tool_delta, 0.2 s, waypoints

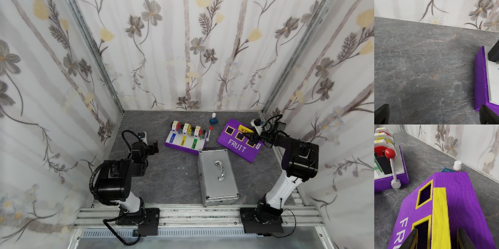R 380 777 577, -74 36 57, 62 2 79, 44. L -232 808 513, 5 41 91, 99 -11 0, 97. Camera 901, 1 77 63, 100 -1 0

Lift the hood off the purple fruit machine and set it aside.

R517502490500502499506 L500500500500500500501
